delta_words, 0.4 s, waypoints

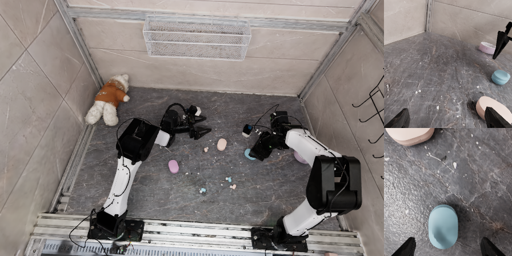R 309 804 422, -26 94 22, 61 -2 79, 70. L 90 801 551, 98 9 20, 22 -20 -96, 79. Camera 869, 2 83 55, 100 -3 0

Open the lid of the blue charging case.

R left 1 down 5 near 4 tipnear 1 close 1 L right 1 up 2 near 5 tipaway 3 cw 2 tipright 1 open 1
